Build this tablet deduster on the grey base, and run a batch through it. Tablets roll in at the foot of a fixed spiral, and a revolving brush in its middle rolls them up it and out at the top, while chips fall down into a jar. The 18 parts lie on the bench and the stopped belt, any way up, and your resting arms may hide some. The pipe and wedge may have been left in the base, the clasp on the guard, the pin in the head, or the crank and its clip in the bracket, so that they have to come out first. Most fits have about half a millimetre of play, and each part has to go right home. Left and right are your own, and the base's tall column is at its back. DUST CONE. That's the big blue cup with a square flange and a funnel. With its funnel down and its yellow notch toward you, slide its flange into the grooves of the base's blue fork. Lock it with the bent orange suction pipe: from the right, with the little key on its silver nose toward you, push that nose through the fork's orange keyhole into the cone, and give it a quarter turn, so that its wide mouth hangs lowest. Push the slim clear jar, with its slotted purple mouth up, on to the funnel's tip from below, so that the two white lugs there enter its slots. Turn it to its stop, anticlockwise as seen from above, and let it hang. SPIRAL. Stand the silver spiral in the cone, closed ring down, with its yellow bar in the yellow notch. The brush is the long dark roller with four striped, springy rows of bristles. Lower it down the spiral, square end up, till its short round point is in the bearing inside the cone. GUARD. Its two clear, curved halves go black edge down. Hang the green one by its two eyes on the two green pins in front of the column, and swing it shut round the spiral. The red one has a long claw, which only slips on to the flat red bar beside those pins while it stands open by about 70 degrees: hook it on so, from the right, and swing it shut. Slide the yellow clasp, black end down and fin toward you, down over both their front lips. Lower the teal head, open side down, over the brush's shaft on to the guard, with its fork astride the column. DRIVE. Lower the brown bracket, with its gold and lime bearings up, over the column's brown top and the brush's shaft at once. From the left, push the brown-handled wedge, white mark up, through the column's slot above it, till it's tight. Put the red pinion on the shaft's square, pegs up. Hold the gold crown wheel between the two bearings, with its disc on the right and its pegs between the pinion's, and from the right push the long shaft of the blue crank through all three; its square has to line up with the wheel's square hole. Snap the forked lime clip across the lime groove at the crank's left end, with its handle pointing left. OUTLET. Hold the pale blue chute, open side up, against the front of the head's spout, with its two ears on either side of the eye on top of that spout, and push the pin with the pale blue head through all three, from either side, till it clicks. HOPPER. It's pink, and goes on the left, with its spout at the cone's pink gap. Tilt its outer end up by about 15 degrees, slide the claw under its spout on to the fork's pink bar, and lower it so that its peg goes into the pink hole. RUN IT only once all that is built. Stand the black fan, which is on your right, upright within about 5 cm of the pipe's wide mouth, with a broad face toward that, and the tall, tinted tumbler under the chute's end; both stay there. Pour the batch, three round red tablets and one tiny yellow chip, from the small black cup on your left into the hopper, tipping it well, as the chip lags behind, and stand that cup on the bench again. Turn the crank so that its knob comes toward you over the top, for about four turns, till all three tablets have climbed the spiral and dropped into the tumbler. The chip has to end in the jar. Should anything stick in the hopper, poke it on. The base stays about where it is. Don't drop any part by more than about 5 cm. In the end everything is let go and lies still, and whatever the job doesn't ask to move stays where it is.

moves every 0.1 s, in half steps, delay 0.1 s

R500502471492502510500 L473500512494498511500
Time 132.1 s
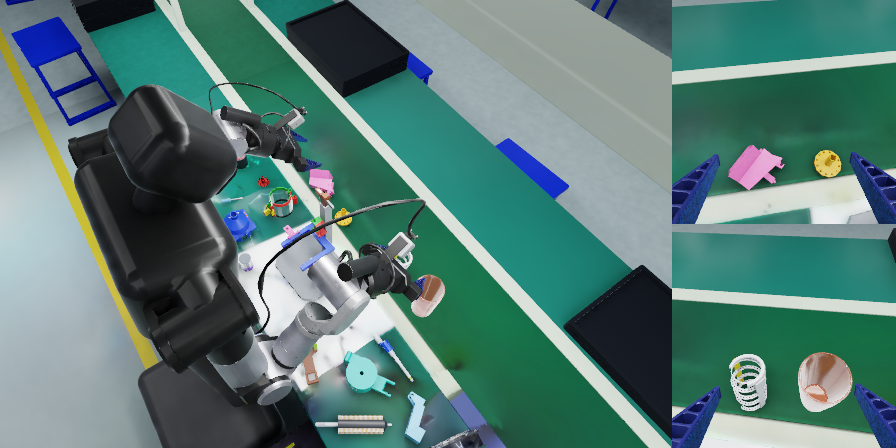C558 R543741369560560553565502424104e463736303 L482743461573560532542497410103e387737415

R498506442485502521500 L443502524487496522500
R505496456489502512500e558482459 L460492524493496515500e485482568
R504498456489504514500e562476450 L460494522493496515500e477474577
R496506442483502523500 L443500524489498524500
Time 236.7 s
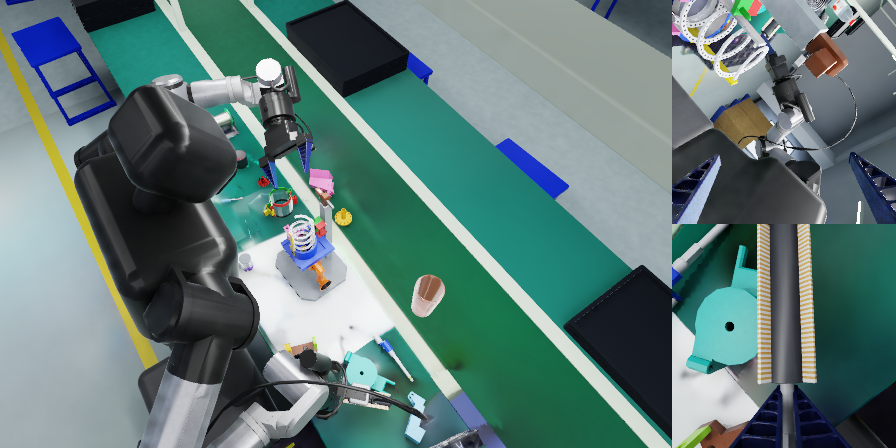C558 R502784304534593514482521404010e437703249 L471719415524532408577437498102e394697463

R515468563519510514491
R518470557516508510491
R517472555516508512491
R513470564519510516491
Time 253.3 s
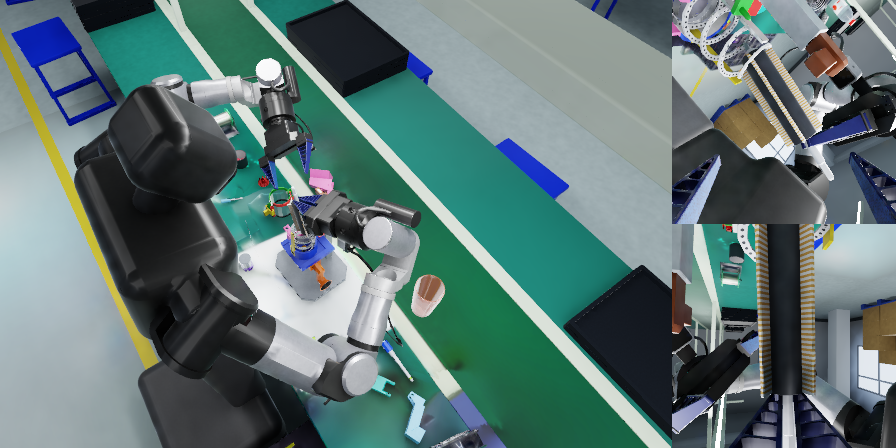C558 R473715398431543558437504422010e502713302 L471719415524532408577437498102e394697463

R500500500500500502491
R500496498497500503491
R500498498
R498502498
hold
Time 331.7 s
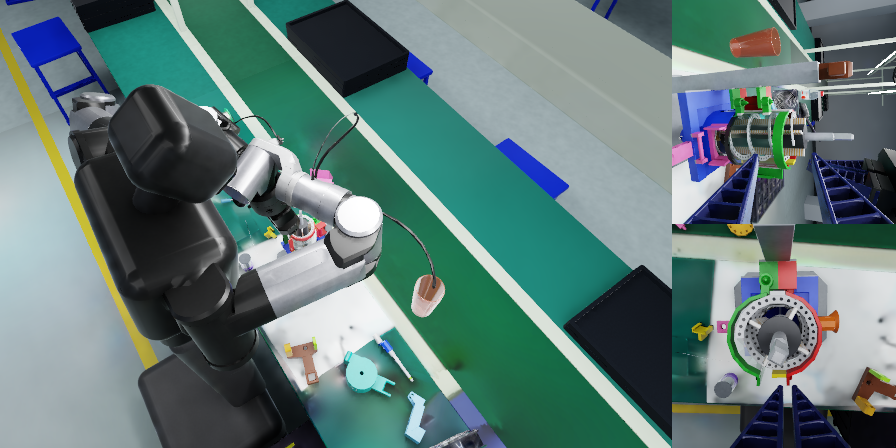C558 R470735390519597516561501421022e509662341 L464738417578525443510405471027e349700448

R511454494504500509540e515462458 L496496509503510484473
R519458490509502514540 L498496510501508484490
R526450477513502523540 L492494507505514479500
R525458479510502519533 L494498507504510482500
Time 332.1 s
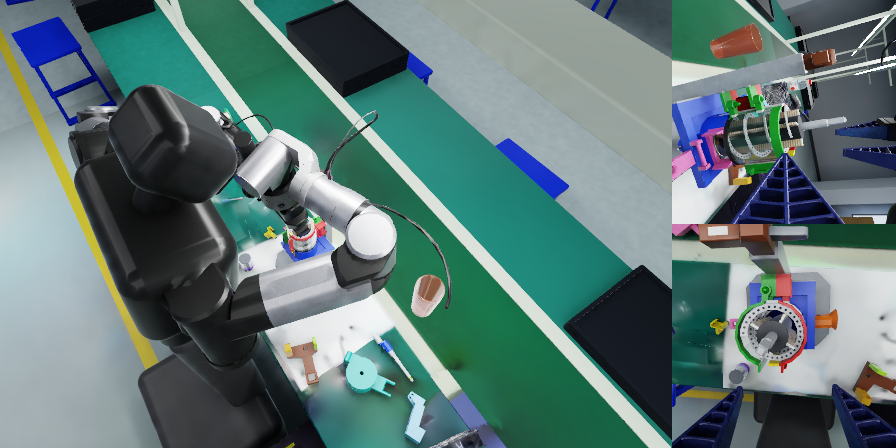C558 R474725387508597522560513421085e514657328 L462738418575516436493405468000e352707445

R516480481511502523518 L496496509504512480500e523532491
R517492479516502530507 L492496508504516474500
R524500475516504532500 L502508502506514475500
R522506474516502532500 L506520489505514479500
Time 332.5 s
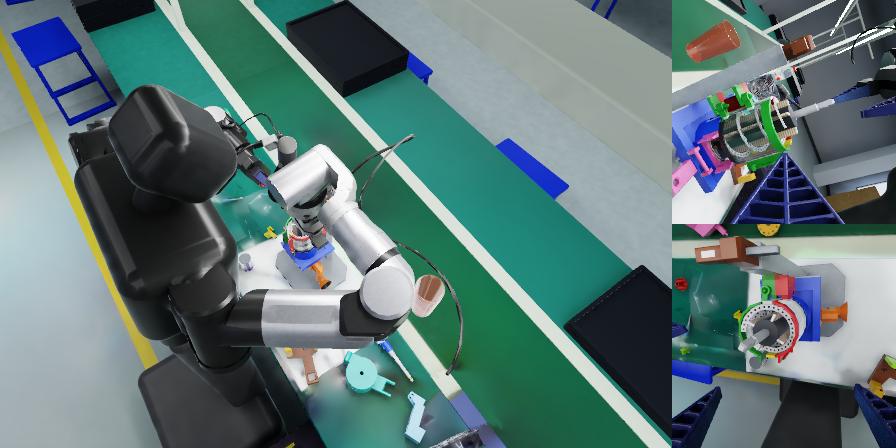C558 R478721384490594532556532424103e517660307 L461738419571506430474409466000e358714443

R521506478516504530500 L517536471503512484500
R521506480512504527500 L527546463503508488500
R514504485509504523500 L522538464500506492500
R518504483511504525500 L517522461
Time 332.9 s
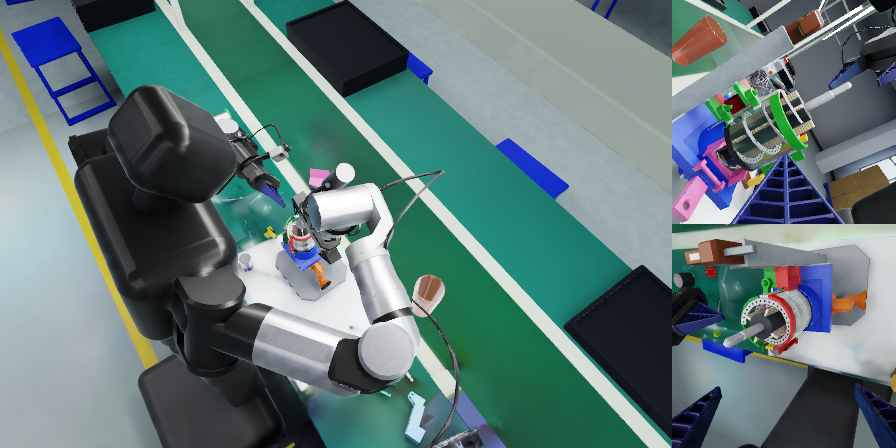C558 R482722379471586543547552428103e515666288 L466746411566501425464413467000e365721439

R521504480514502530500e479532438 L514514454500502498500
R518506485508506520500e486526460 L508504465e505518477
R515504487510506521500 L501500486e503512484
R518502481516502528500 L500496502
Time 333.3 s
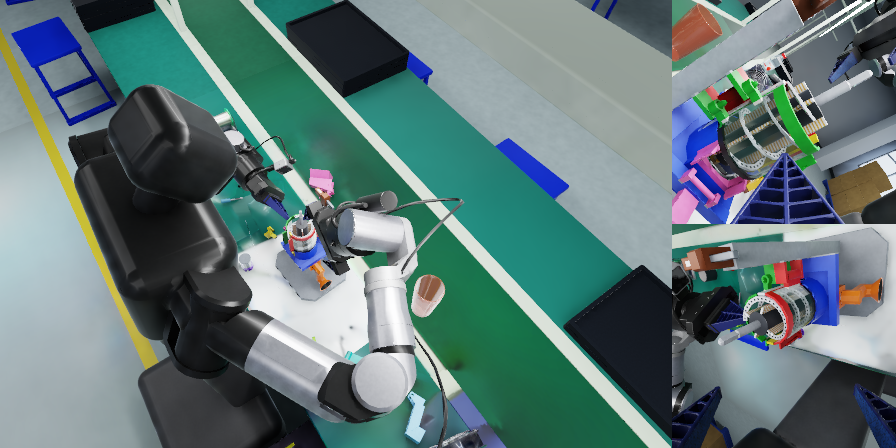C558 R485722376457575550536565434103e512671279 L467748406566500425463413467000e367724437

R527508477514504530500
R522506482511504525500
R518504485508504520500
R510504492503502513500
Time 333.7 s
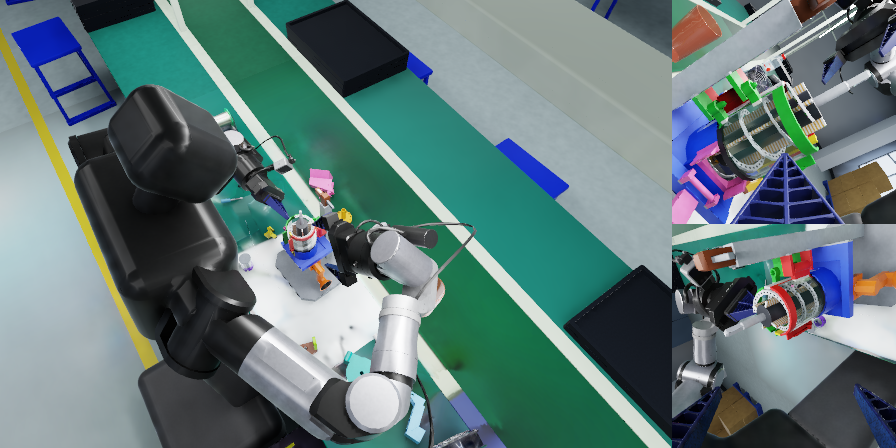C558 R489723372447563556524575438103e509675274 L467748406566500425463413467000e367724436

R506502493504502511500
R505500495506502511500
R508504492506502511500
R506502493506500511500 Le504506491
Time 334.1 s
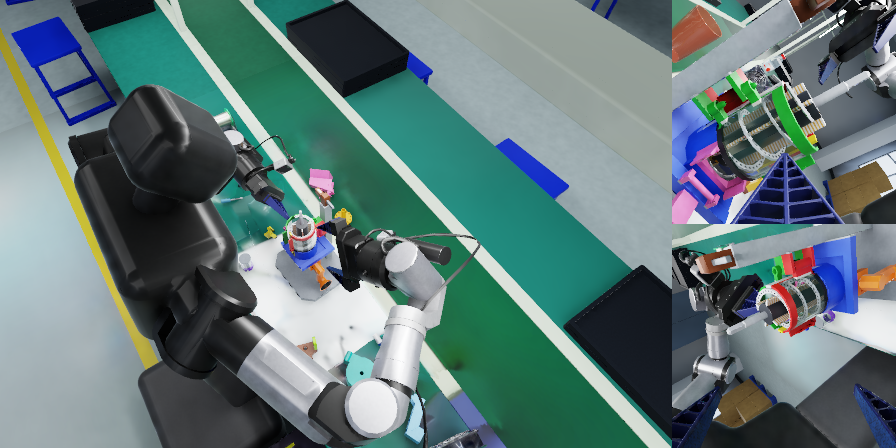C558 R491724371443557559518579441103e508677273 L467747406565500424462413467000e367724436

R506502493504502511500 Le504508491
R508502493504502511500
R505502495503500507500
hold
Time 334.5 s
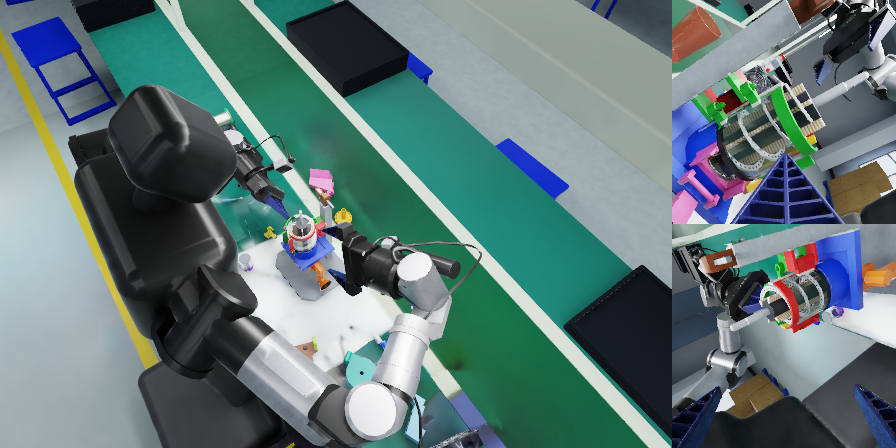C558 R492724370440553560514581443103e508679273 L467747406566500425462413467000e367725435

hold
hold
hold
hold
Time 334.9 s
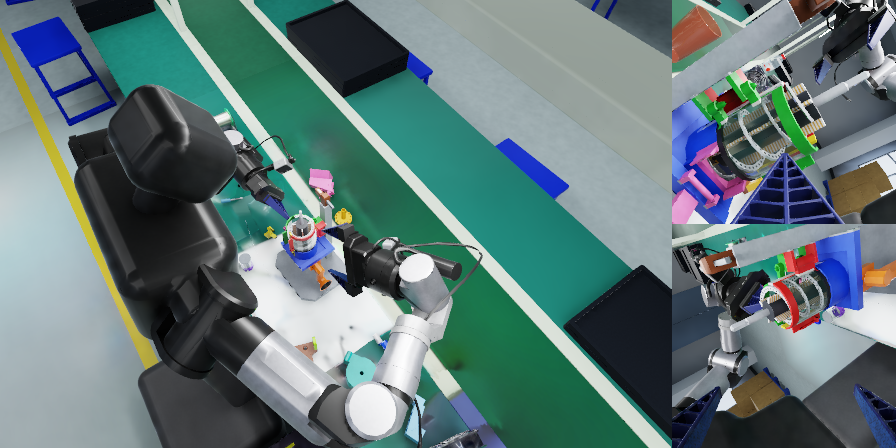C558 R492724370440553560514581443103e508680273 L467747406566500424462413467000e367725435

L501500494
L502500490
L504500493
L502502492
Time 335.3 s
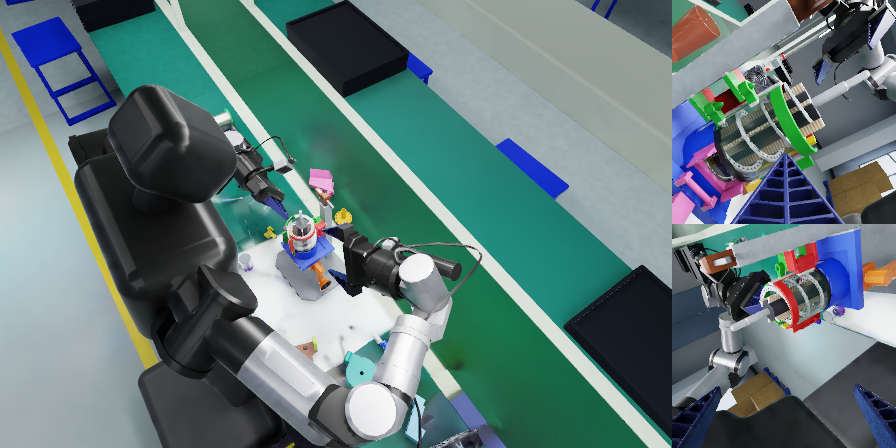C558 R492724370440552560514581443103e508680273 L467747405566500425462413467000e367725434

L503500488
L502500490
L502500492
L502502490
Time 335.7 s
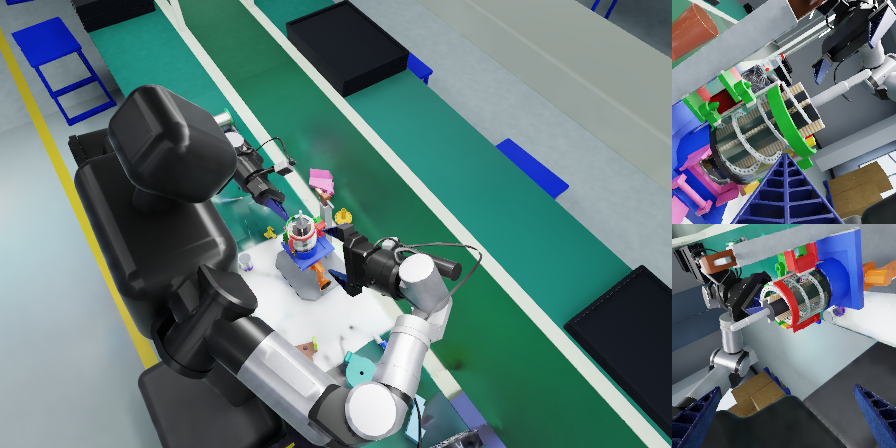C558 R492724370440552560514581443103e508680273 L468747403566500425462413467000e366726434

L500502490
L500500490
L502500490
L502500492
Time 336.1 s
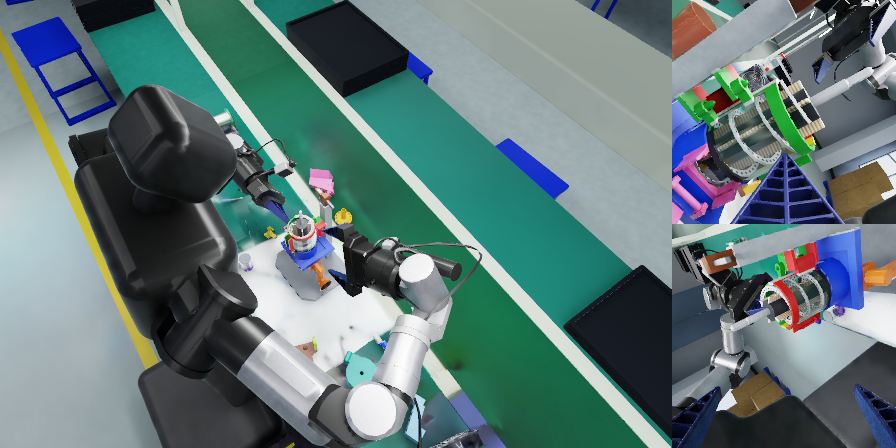C558 R492724370440552560514581443103e508680273 L468747402566500425462413467000e366726433

L500502500
L497502505
L496502507
L499500506
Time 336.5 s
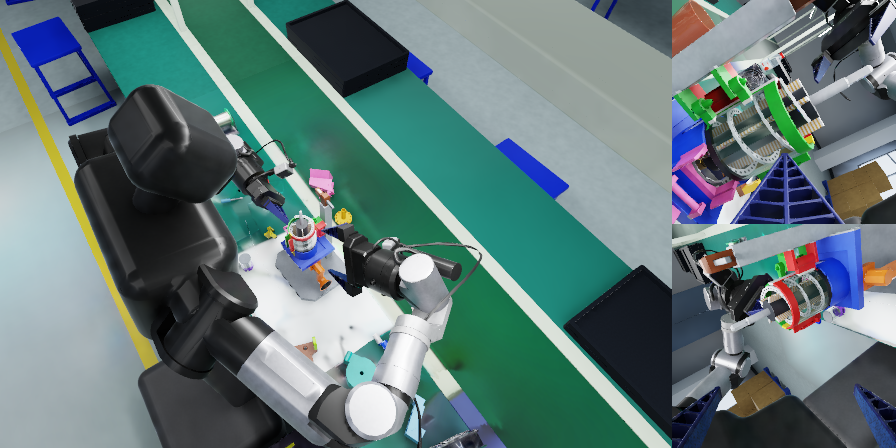C558 R492724370440552560514581443103e508680273 L467747402565500424462413467000e366726433

hold
Le503504495
Le503504495
hold
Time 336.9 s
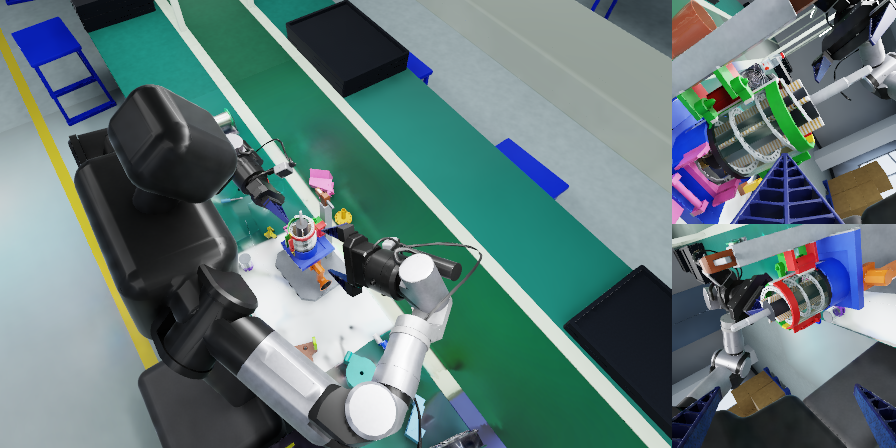C558 R492724370440552560514581443103e508680273 L467747403566500424462413467000e366726433

hold
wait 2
L492502517
L484502533
L478508544505498503500
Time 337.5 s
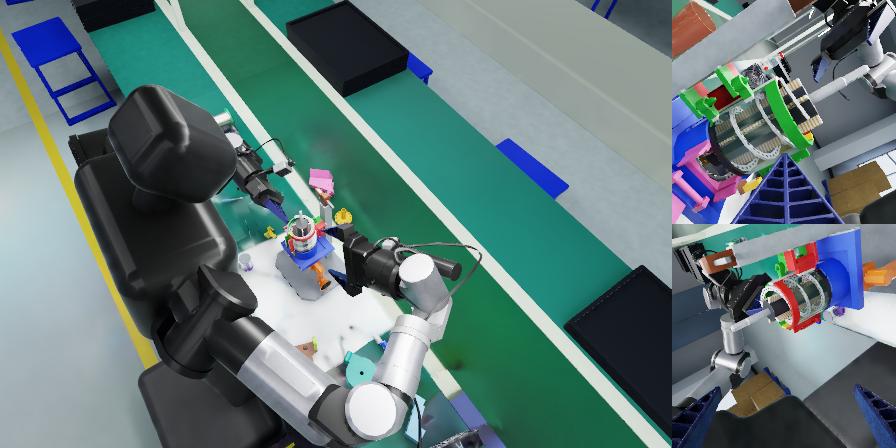C558 R492724370440552560514581443103e508680273 L466747406565500424462413467000e365725433

L474514543509496504500
L472528533518490510532
L473540521527484518532
L471540512529484519523
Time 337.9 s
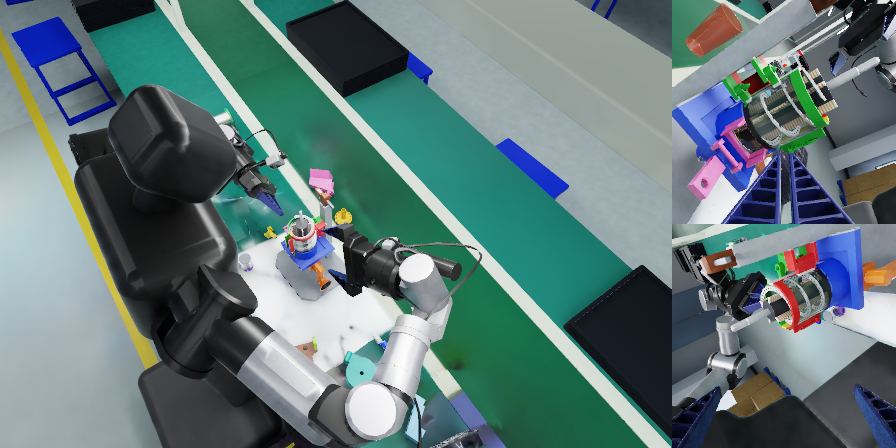C558 R492724370440552560514581443103e508680273 L461753413570515430472416454027e359721435

L469536512529486519505
L471538512529486519500
L471538512529486517500e453474480
L469538510529486519500e458474478
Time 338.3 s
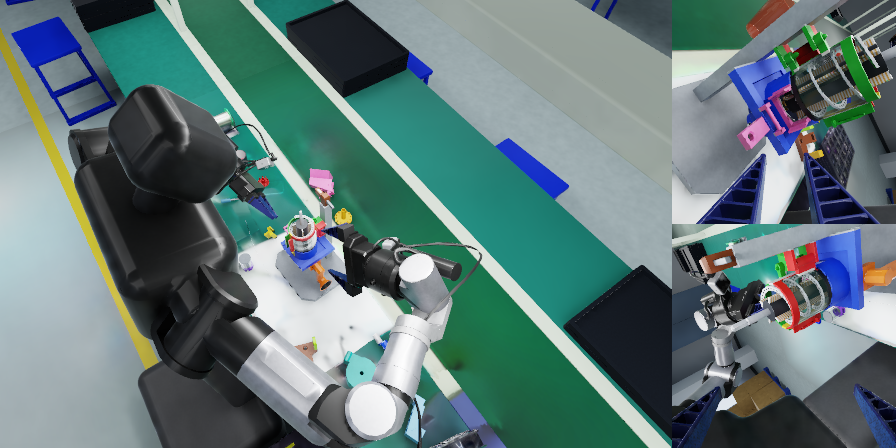C558 R492724370440552560514581443103e508680273 L454763416573539444490425434031e347714433

L473534512529486519500
L473534512529486517500
L472536508527486516500
L470538506527488518500
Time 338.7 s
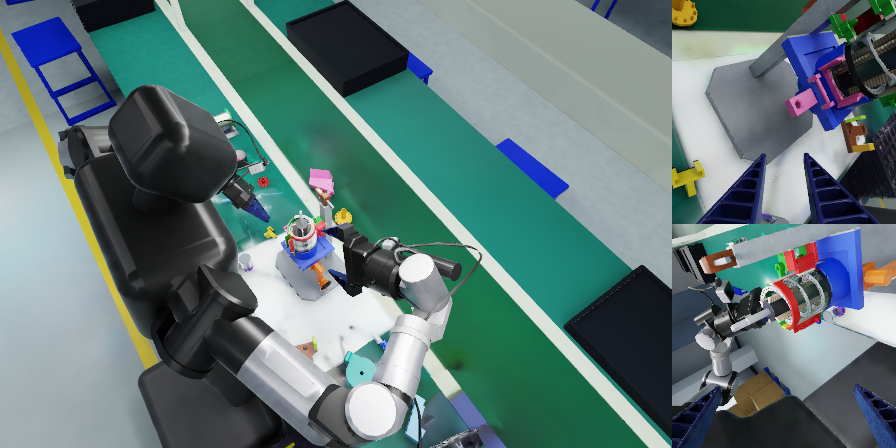C558 R492724370440552560514581443103e508680273 L448771420572559463508441420031e340708430

L472536508527488518500
L474536507527486516500
L474536507527486516500
L472536504527486518500
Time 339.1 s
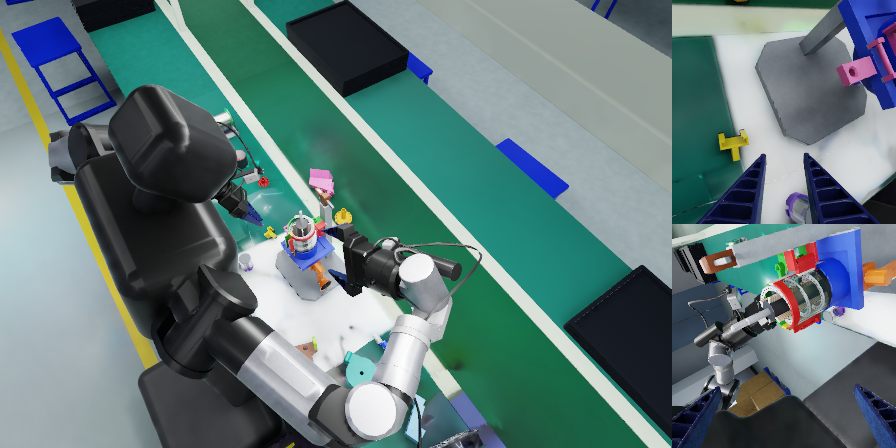C558 R492724370440552560514581443103e508680273 L442780423565575485524462411031e337709422

L474536509527484518500
L476536507525484518500
L478534505521486515500
L488520499512492509500
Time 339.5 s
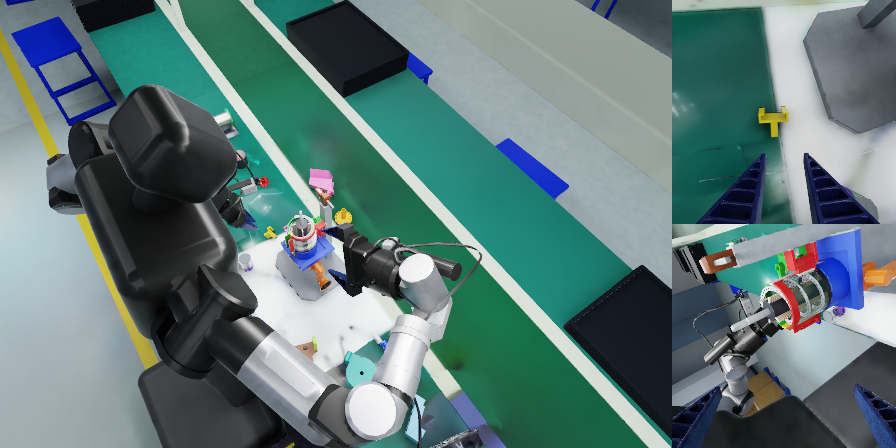C558 R492724370440552560514581443103e508680273 L436789426554584508538485409031e337715407

L500520498505496503500
L510520502
L510522502
L509516504502500502500
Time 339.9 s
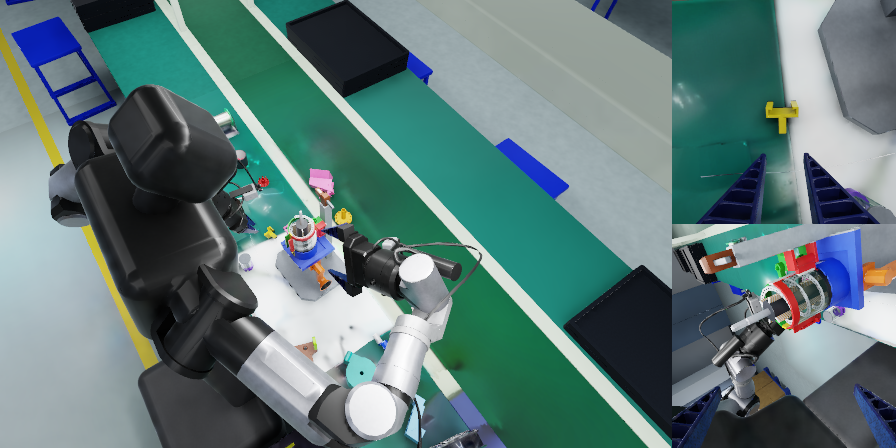C558 R492724370440552560514581443103e508680273 L437792426553584511539487409031e340718403

L508514502
L508512500
L506512501
L505510503502500500500
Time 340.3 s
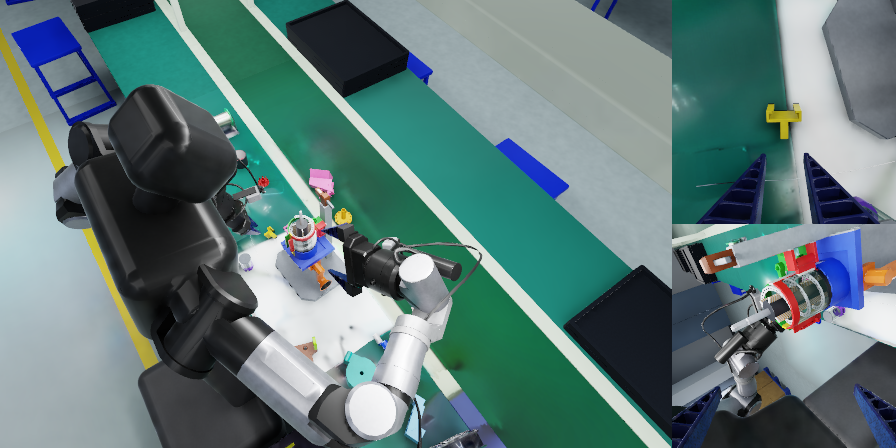C558 R492724370440552560514581443103e508680273 L438795426552585511539488409031e341720403

L506510501
L506508499
L504504501
hold
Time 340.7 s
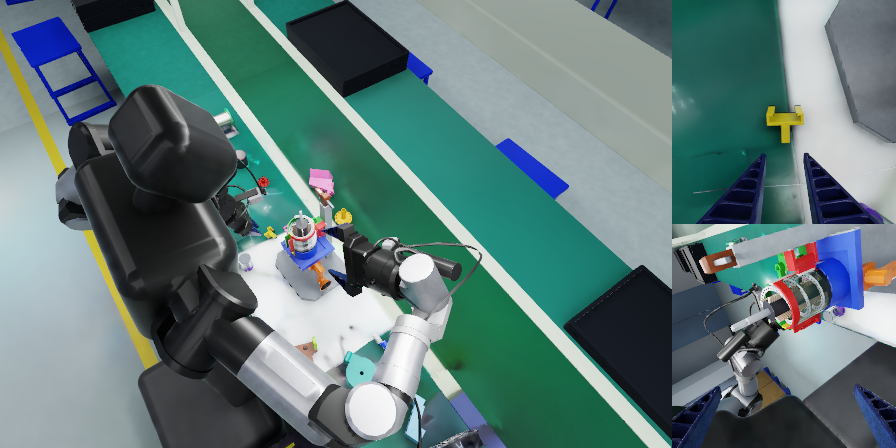C558 R492724370440552560514581443103e508680273 L439796426552585512539488409031e343721403

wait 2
L510512502
L516524501
L516526501
L512522501
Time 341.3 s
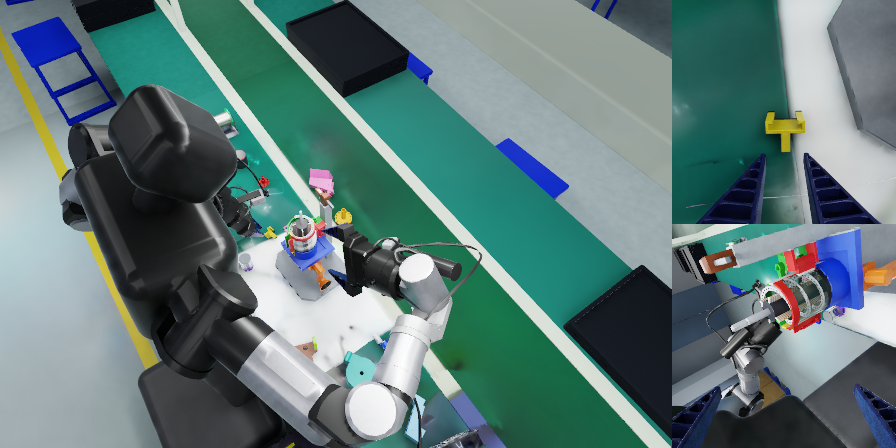C558 R492724370440552560514581443103e508680273 L441800427552585512539488409031e345723403

L510516502
L508512502
L508510502
L508510500
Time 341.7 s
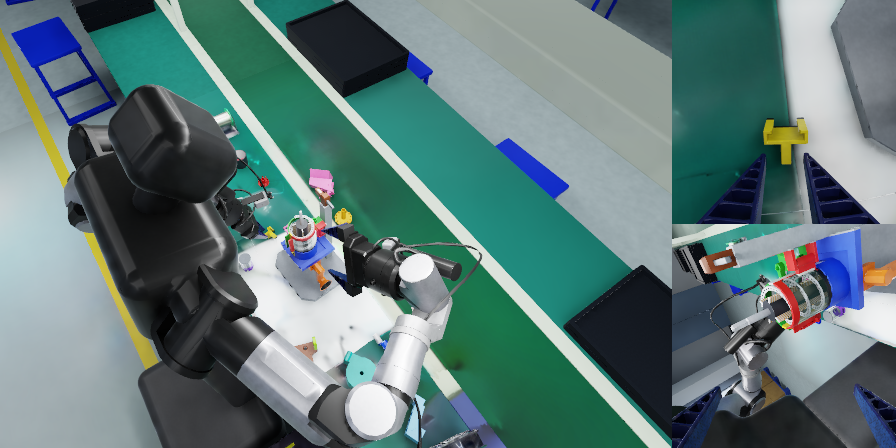C558 R492724370440552560514581443103e508680273 L443802427552585512539488409031e347724403

L508510500
L506512499
L504508501
L502504500500498500469
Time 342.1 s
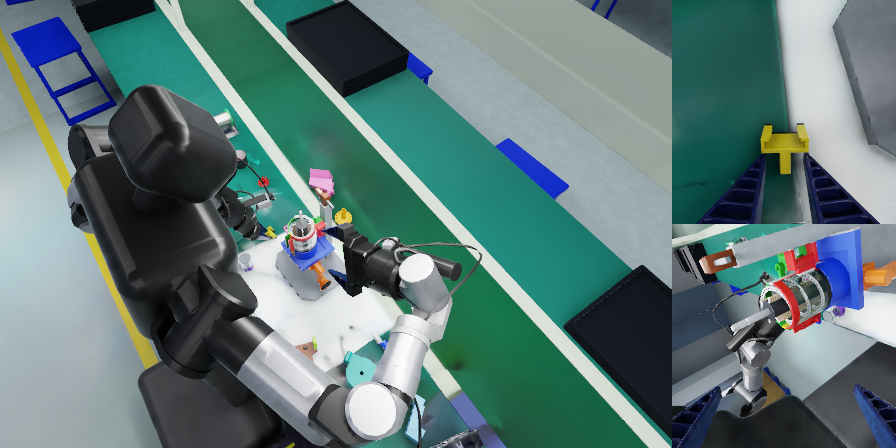C558 R492724370440552560514581443103e508680273 L444805427552585512539489409025e348725403

L502500500500498500469
L500500500500500500482
L500500500500500500493
L500500500500500500493
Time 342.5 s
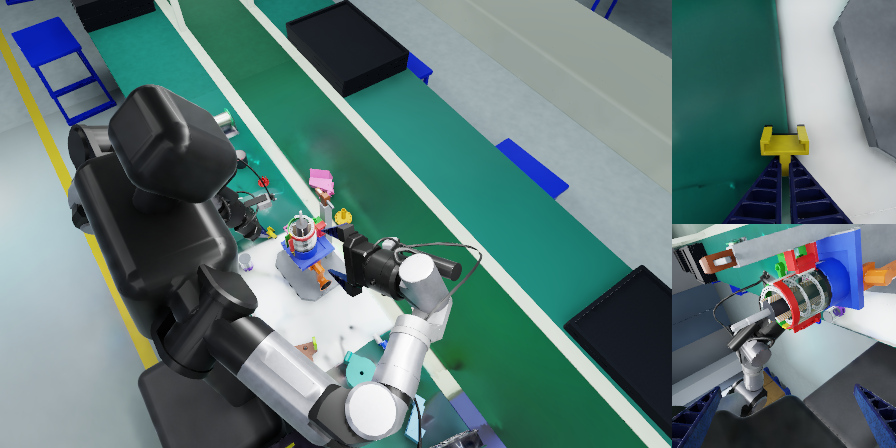C558 R492724370440552560514581443103e508680273 L444804427552584512540488409007e348725403

L500500500500500500493
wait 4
L500476500
L500452500
L512426513497500495493
L520414523493500494493
L542416550488500489493
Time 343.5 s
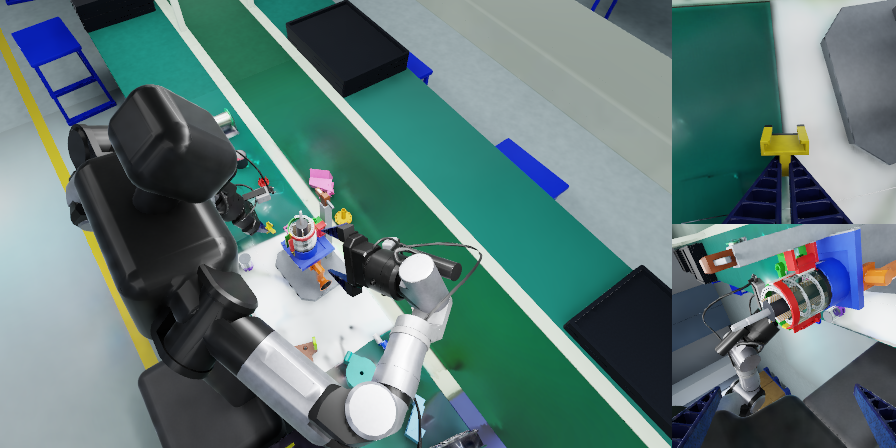C558 R492724370440552560514581443103e508680273 L445792429553585509539485409007e348724409

L559424566483502486493
L561430579483502486493
L559432576482502488493
L550432560482502490493
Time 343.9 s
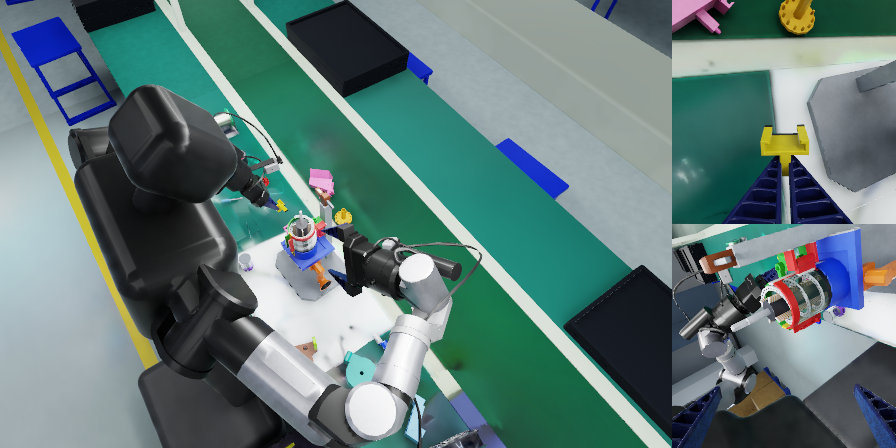C558 R492724370440552560514581443103e508680273 L458775442562579493535465413007e355723427

L545430547481502492493
L535430520482504496493
L530428504484506499493
L520426476484508500493
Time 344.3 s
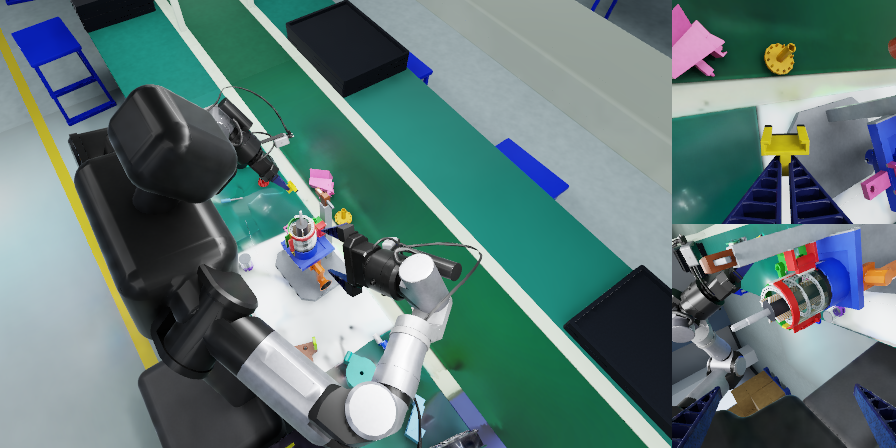C558 R492724370440552560514581443103e508680273 L465763444563575481531453417007e362721438

L512426462485508503493
L503422439485512505493
L497420428486512507493
L497420420488514508493e541490527
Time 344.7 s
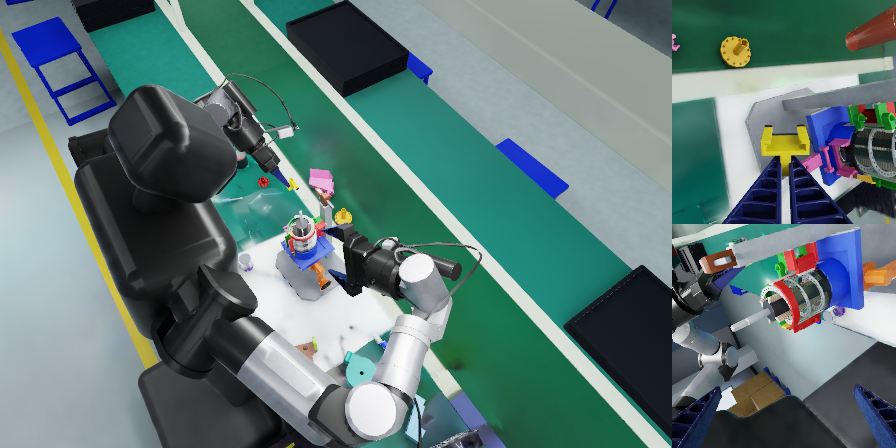C558 R492724370440552560514581443103e508680273 L465746431556575466528444422007e370717446

L498422418488514508493e547486531
L497422420488512508493
L492424423490514508493
L491426437495512513493
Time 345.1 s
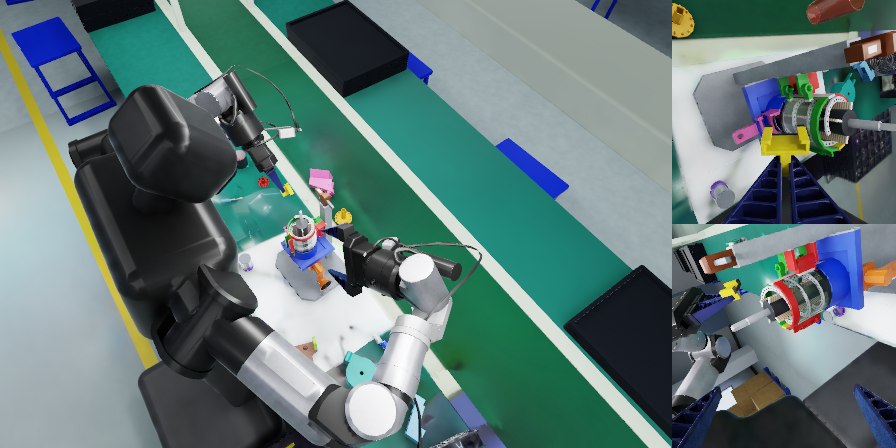C558 R492724370440552560514581443103e508680273 L464732416549575456526439426007e379711453

L491430449500510516493e562420565
L491436467512508521493e567392568
L486444481519504527493
L492452480521500525493
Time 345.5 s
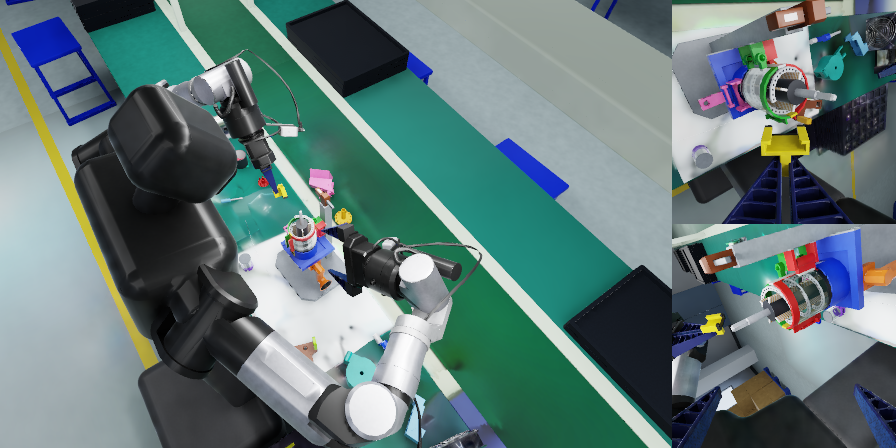C558 R492724370440552560514581443103e508680273 L461718407531586460535450421007e396693463

L497462477524498524493e590394518
L502480464526494520493e591396504
L507494457531490517493
L508508444532490513493
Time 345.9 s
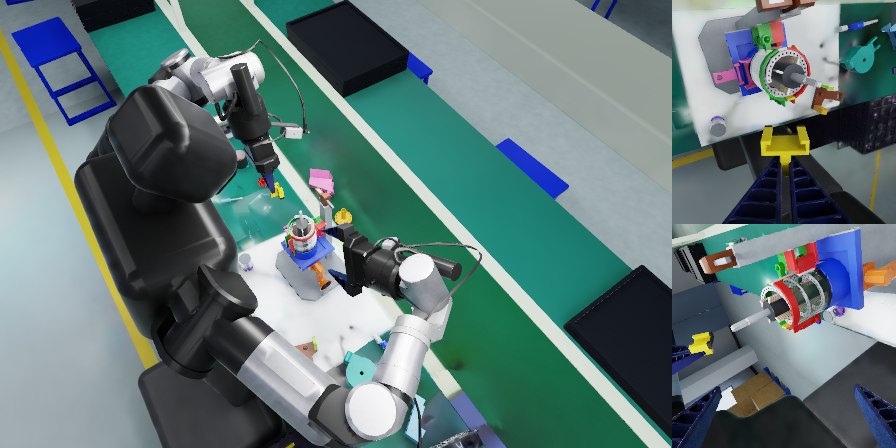C558 R492724370440552560514581443103e508680273 L461714401521595476546469417007e414677463

L513514439532486511493e615426441
L512524443530486513493e600426434
L513532452530488511493
L506552473523490509493
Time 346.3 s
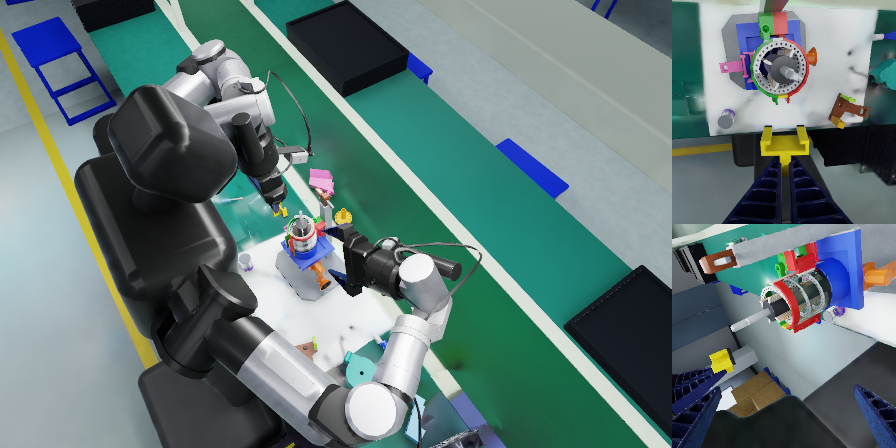C558 R492724370440552560514581443103e508680273 L464719389514599499557491418007e434667452

L502562490515494505493
L498560498509496506493e511488486
L497540495505498505493e504470493
L499530504
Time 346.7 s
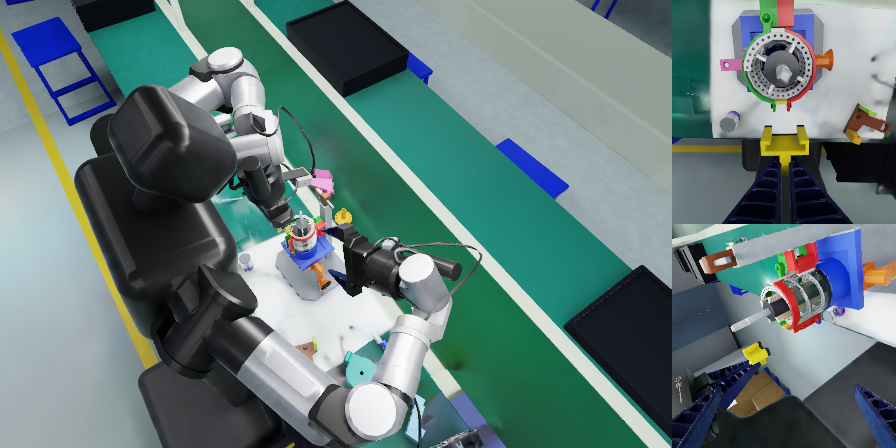C558 R492724370440552560514581443103e508680273 L464731388510599507560500420007e441665446

L500530502
L496530499e500490498
L497524497502500500493e501480496
L499518504
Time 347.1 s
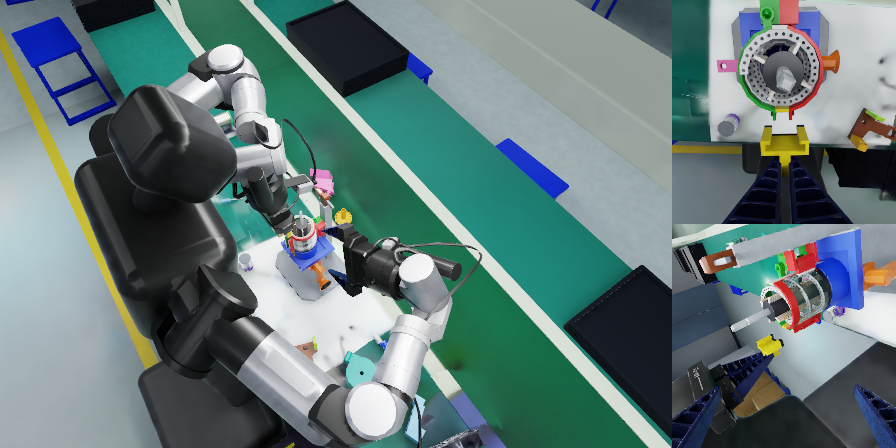C558 R492724370440552560514581443103e508680273 L464736388510599508561500421007e441663446

L498516500
L496514499
L497512497
L498512498e501490496
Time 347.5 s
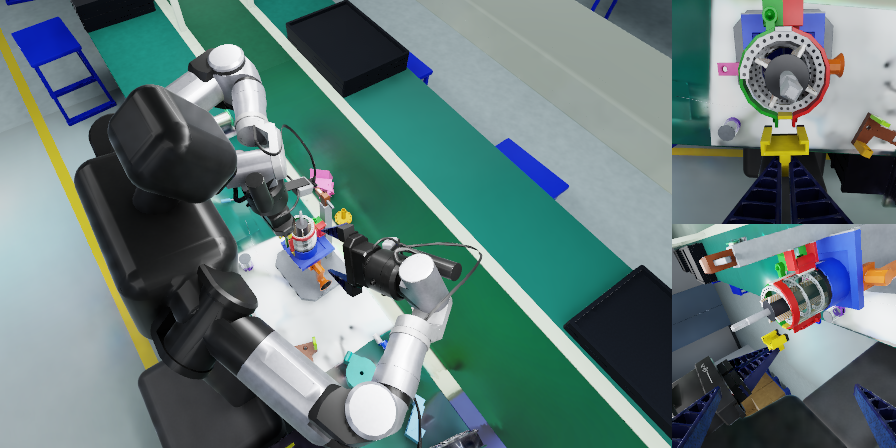C558 R492724370440552560514581443103e508680273 L464739388510599508561501420007e441663445

L498514498e501488496
L500508502
hold
hold
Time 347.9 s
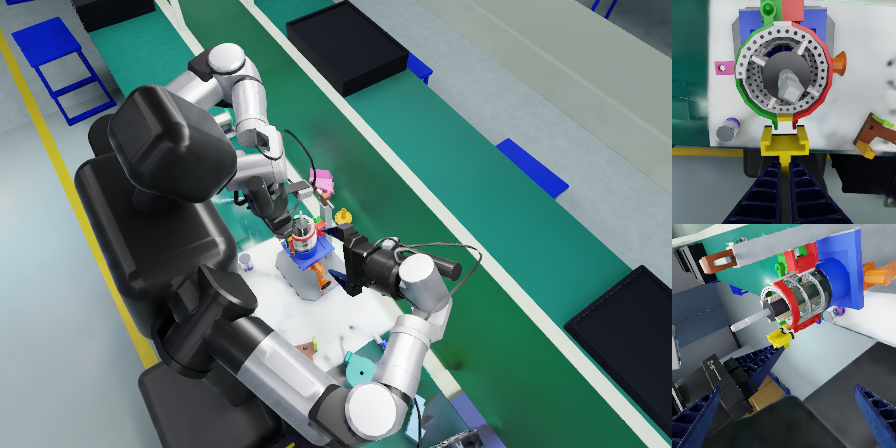C558 R492724370440552560514581443103e508680273 L464740388510599509560501420007e441662445

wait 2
L500504500
L500508500
L498508500
L496508499
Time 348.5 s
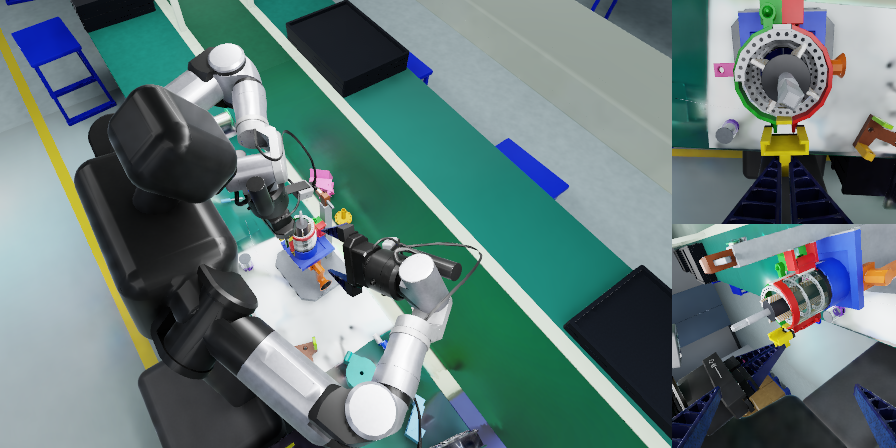C558 R492724370440552560514581443103e508680273 L464741388510599509561501421008e441662445

L498508498
L498508498
L498508498
L498510500
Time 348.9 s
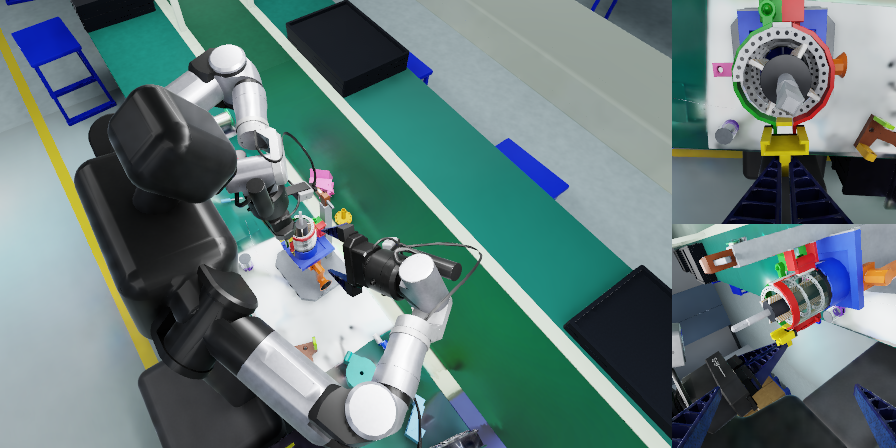C558 R492724370440552560514581443103e508680273 L464742388510599509561501420007e441663445

L500500500
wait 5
L498498500
L498496500498500500493
L498498500
hold
L498504498
L498504498
